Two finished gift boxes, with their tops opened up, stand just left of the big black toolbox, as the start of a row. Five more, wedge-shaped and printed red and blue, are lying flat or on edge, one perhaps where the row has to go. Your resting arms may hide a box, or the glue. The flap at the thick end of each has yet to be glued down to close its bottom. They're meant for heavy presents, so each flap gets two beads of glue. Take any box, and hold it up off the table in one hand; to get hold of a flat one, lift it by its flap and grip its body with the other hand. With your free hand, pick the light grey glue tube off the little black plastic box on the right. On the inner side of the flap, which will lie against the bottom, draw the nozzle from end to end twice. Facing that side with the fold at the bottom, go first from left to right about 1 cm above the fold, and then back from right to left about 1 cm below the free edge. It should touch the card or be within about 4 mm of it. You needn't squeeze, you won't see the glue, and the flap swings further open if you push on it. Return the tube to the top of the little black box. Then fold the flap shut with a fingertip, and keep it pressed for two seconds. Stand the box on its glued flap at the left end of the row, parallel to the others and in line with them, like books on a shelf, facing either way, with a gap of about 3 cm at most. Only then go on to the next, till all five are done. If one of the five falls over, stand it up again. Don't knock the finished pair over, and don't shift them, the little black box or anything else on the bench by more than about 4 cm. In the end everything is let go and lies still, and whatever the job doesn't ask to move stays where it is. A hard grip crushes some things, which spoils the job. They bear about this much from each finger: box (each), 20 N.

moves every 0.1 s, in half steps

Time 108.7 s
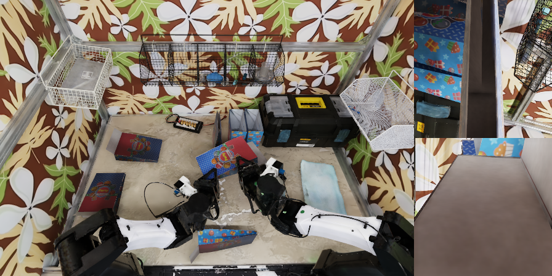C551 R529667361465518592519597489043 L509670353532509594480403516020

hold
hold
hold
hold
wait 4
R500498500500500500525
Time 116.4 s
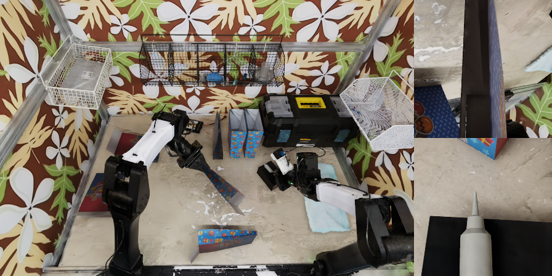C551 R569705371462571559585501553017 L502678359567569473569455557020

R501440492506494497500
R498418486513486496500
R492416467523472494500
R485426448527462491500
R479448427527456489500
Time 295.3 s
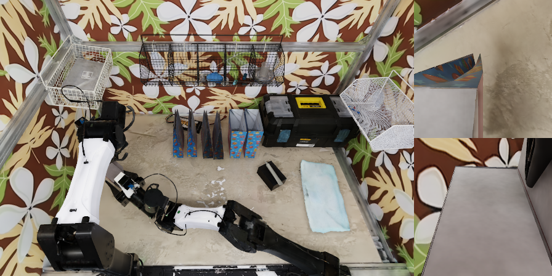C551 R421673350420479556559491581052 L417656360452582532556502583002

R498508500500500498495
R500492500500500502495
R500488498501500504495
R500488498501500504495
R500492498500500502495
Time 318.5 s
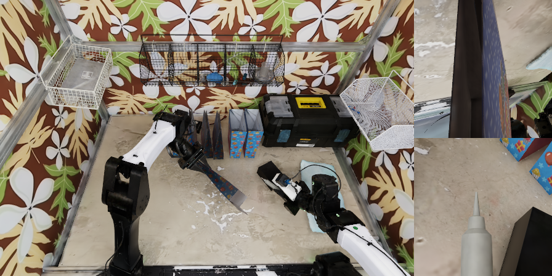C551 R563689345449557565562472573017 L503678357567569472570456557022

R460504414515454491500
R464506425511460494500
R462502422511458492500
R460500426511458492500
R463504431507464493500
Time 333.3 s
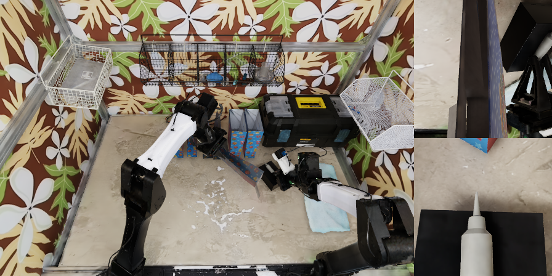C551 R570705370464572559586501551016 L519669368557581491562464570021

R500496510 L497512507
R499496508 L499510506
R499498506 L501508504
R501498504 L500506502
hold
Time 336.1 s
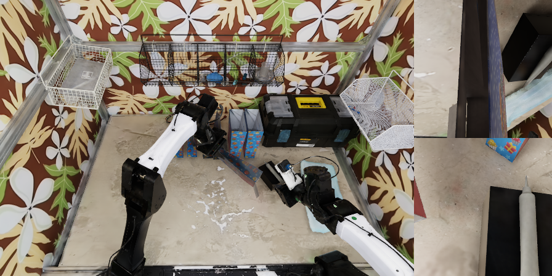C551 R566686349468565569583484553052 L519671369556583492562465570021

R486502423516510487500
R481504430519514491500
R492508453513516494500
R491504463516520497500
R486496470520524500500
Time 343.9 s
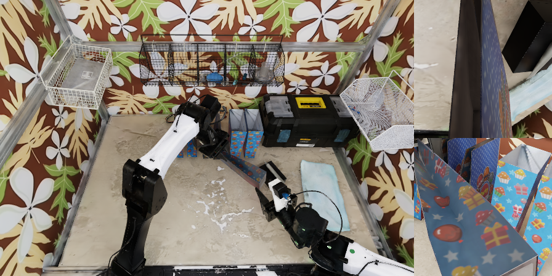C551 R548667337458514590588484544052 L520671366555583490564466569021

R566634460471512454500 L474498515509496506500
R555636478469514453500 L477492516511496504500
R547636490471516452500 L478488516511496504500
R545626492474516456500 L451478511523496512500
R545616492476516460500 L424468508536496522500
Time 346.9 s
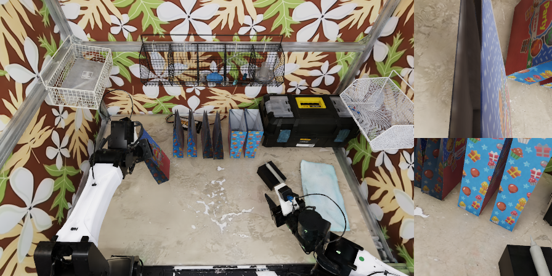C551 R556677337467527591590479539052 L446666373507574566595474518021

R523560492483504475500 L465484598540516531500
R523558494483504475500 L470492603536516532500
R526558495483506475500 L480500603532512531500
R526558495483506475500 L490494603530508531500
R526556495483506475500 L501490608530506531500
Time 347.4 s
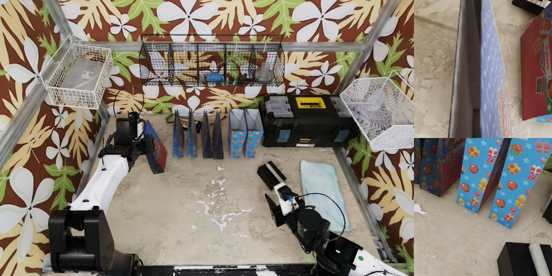C551 R557677338468528590590479538052 L446675387506570571599487505021

R525554493484504477500 L497474588529502525500
R526552495484506477500 L505470584530500521500
R526554495484504477500 L506478578528496519500
R525554493484504477500 L505482572526496518500
R525556493484504477500 L507492560523494512500
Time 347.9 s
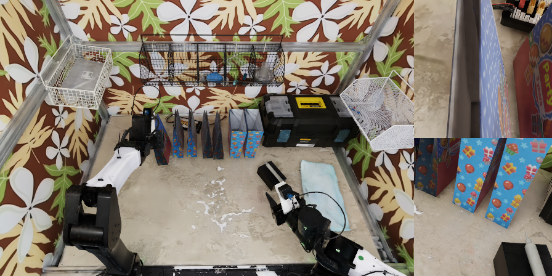C551 R558677338469528591590479538052 L452679398504567574600496498022

R523556494484504477500 L500498545520492509500
R525556493484506477500 L497500537518490507500
R525554493484506477500 L491500530515490505500
R525554493482506477500 L490504524513490506500
R525554493482506477500 L487508519511490504500
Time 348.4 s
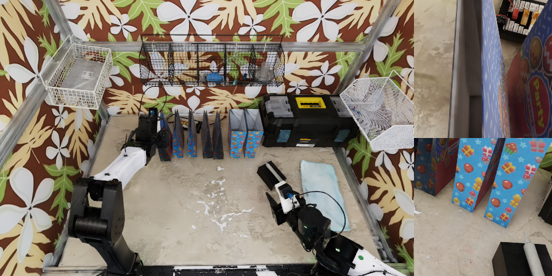C551 R558677339469529591590478537052 L454681401503564577600498497021

R526554495482506477500 L487512517511490504500
R525558491482504477500 L484510513509490504500
R525558491482504477500 L484514513509490503500
R525558491482504477500 L484516513507490503500
R527558491482506477500 L486520511507490503500
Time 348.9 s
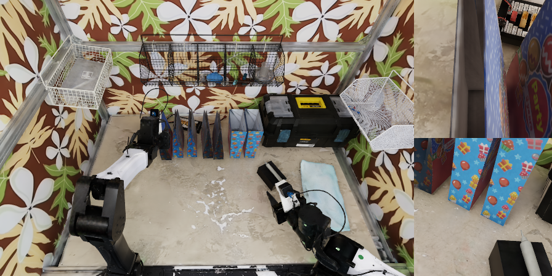C551 R559678340470530591590478537052 L455683402503562578600499497021

R525554491484504478500 L486520511505490503500
R521550492484504478500 L485518509505490503500
R521550492484504480500 L483518507503490504500
R519548491484502480500 L481518506502490502500
R519546491485502482500 L481518506502490502500
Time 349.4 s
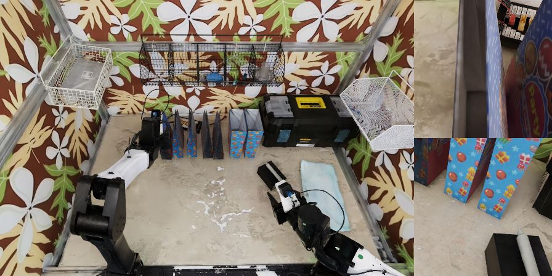C551 R560679340472532590590476536052 L456683403503561579600499497021

R517542491487502484500 L481518506502490502500
R513536492490502488500 L481518506500490502500
R509528492492502489500 L482518503498490502500
R507522495495502493500 L486518501496492503500
R506516497497502494500 L487518496494494503500
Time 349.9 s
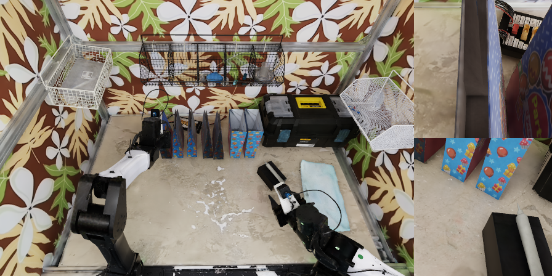C551 R561683339474538589589473537052 L456683404501559581600498499021

R506510499 L489518494494496503500
R504506499 L489518494494496503500
R502504500 L489518494494496503500
L491518494494498503500
L491518494494498503500
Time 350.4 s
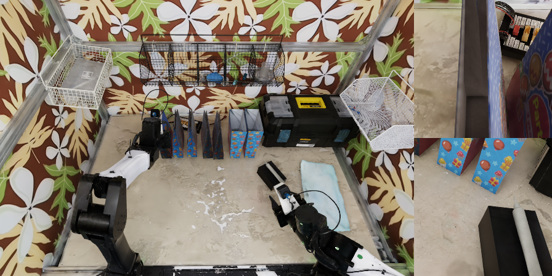C551 R562684339476539589589472536052 L455683404501558581600498500021

L491518494494498503500
L491518494492498503500
L491518494492498503500
L490514490492498503520
L491512485492498503520
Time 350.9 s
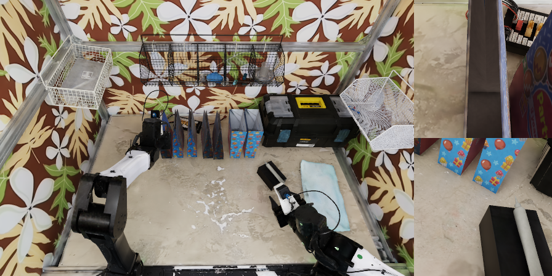C551 R562684339476539589589472536052 L455686403500561579600499501035

L494490469496498503512
L497444462506500501500
L501408449514500498500
L504376440520502496500
L501370435522502496500
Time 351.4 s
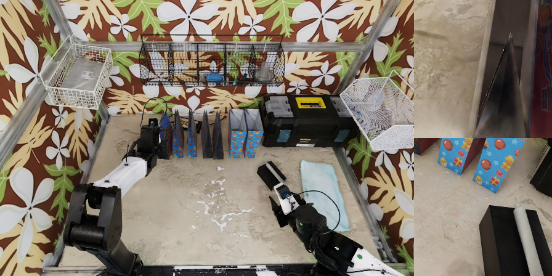C551 R562684339476539589589472536052 L453685392497566575600502502041

L499386435520502496500
L497410438514502498500
L494430446512502498500
L494438454512502498500
L493440463511502496500
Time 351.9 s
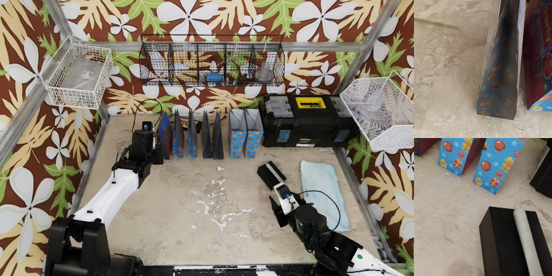C551 R562684339476539589589472536052 L451677380497565576600502502041

L495440470513502496500
L498438478516502497500
L496442480516502497500
L495442485515502495500
L495442485516504497500
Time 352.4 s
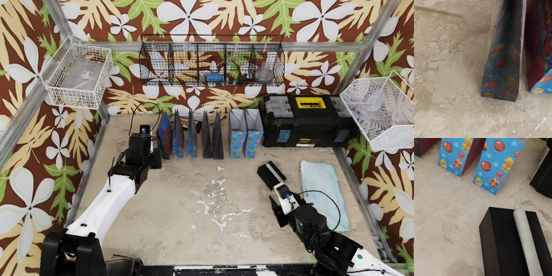C551 R562684339476539589589472536052 L450676375497566575600502502041

L496440487518504497500
L498442488517504495500
L501444494517504495500
L502446500517504495500
L504448501515506495500
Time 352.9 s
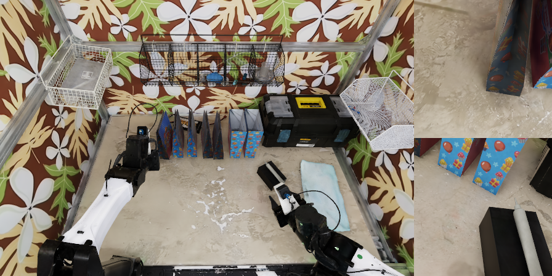C551 R562684339476539589589472536052 L449675373496566575600502503041

L504446501517506495500
L505446503518506497500
L507444503518506497500
L507450505516504497500
L505464505512504498500
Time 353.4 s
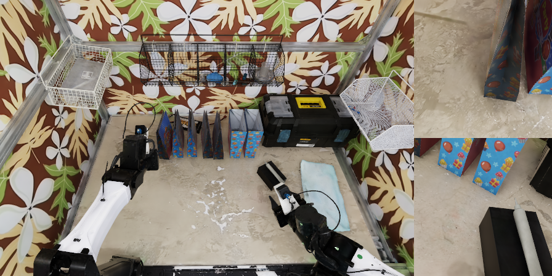C551 R562684339476539589589472536052 L449671372498563578600501502041

L503476508508502499500
L502480510506500499500
L500482510506500499500
L499484508
L501494504
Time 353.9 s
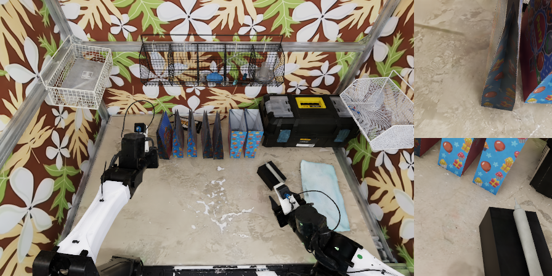C551 R562684339476539589589472536052 L449669373499561579600500501041

hold
hold
hold
L489522518498506500539
L478542536496512501539
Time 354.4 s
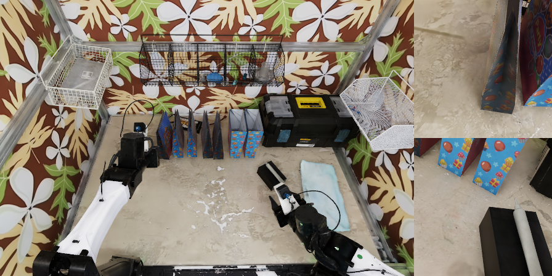C551 R562684339476539589589472536052 L448669375500560580600500501069

L469564552492518501520
L482560538490516502500
L489556539492520501500
L487548543496522501500
L473556556496522501500
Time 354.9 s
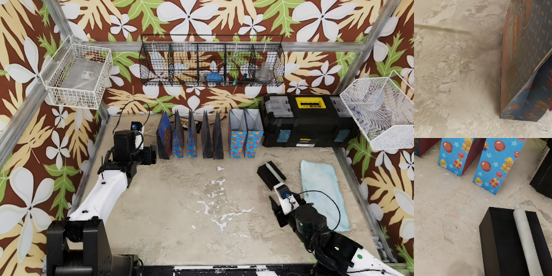C551 R562684339476539589589472536052 L441680383505564576600500494079

L481546540496518501500
L485544541498520500500
L484542546498524500500
L474554558496524501500
L481548540494518501500
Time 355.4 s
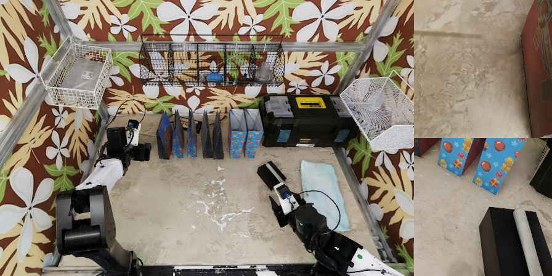C551 R562684339476539589589472536052 L434689393511567574599500485079

L490554534494520501500
L493556538494524499500
L483568552494526499500
L486562533492520499500
L501570526490522500500
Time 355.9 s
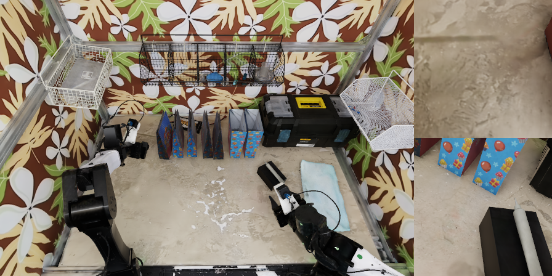C551 R562684339476539589589472536052 L430698401518569570597501474079

L515572526490526500500
L517584536489528498500
L515576518487522498500
L527568501489516498500
L536554496491512497500
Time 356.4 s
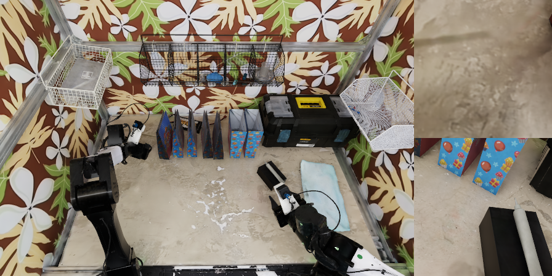C551 R562684339476539589589472536052 L431707407525571566593501464079

L534544496493510497500
L537550493491508496500
L541550491491506496500
L534544488491504496500
L534544486491502496500
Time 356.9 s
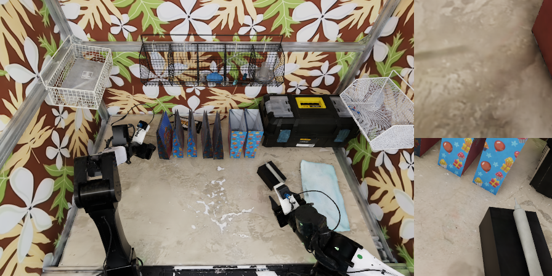C551 R562684339476539589589472536052 L435708409527570567592502460079

L529546483489500496500
L525548479487500496500
L524548477485498497500
L524546477485498497500
L520546478485498497500
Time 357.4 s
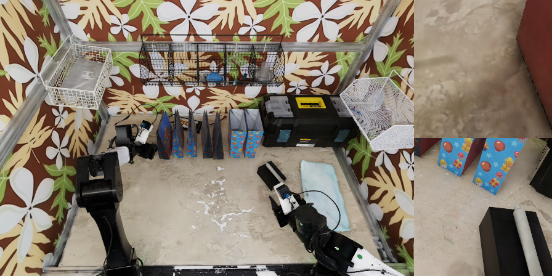C551 R562684339476539589589472536052 L438709409528569567591503459079

L522546478485498497500
L524546477487496496500
L522546478487496496500
L518544476487498496500
L511540480487498496500
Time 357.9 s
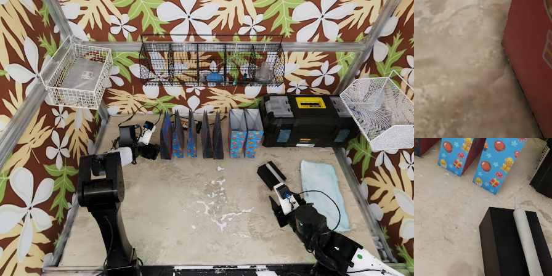C551 R562684339476539589589472536052 L441709409528569566591502459079

L509538480487498496500
L509538480487498496500
L509540480487498496500
L507538481487498498500
L505534483489498498500
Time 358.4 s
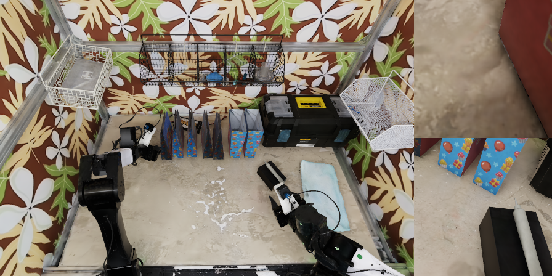C551 R562684339476539589589472536052 L441712407528571564592500460079

L504522489494500499500
L503508493
hold
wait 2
L482490491
L462480482
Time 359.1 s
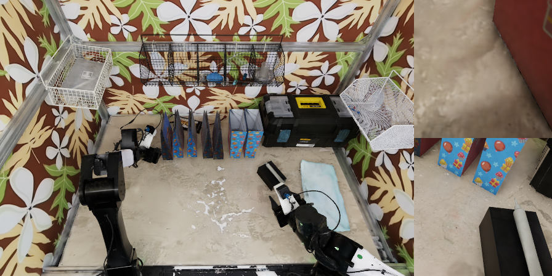C551 R562684339476539589589472536052 L442715406528573562592498461079

L454454461
L449426444
L456394435506504501500
L466378435510506500500
L472382432508508501500
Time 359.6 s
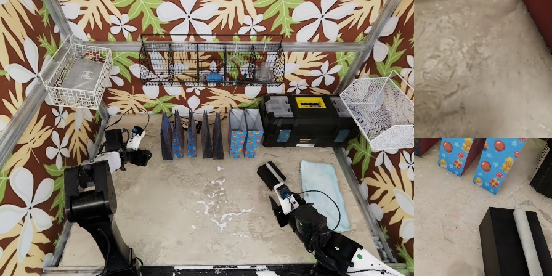C551 R562684339476539589589472536052 L432703395526573563593499463079

L472398424504508499500
L482434442500508498500
L495464462499508496500
L506484479499508496500
L508488486502508498500
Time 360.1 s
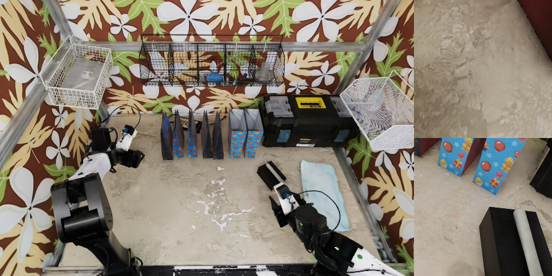C551 R562684339476539589589472536052 L429695388527574562593498463079

L505484493504506499500
L503482495506506499500
L502480498506504499500
L500480498
L500484500
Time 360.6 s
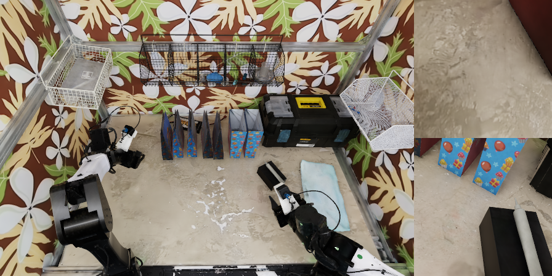C551 R562684339476539589589472536052 L429693387529573562592498460079

L500492500
hold
hold
hold
hold
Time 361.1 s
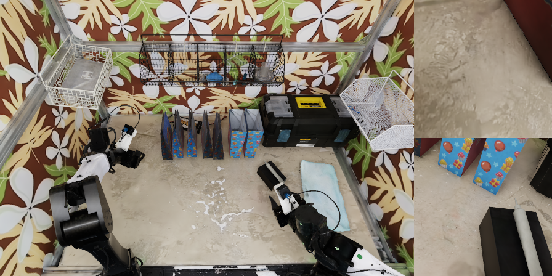C551 R562684339476539589589472536052 L429692387529572563592498460079

hold
hold
hold
hold
hold
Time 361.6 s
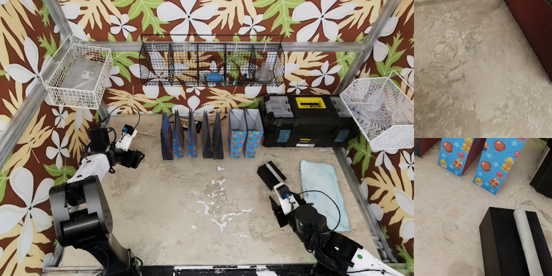C551 R562684339476539589589472536052 L429693387529572563592498460079

hold
hold
hold
hold
hold
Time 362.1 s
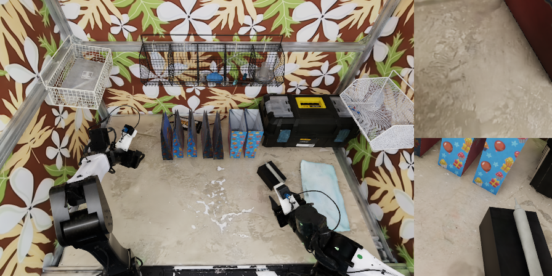C551 R562684339476539589589472536052 L429693387529572563592498460079

done
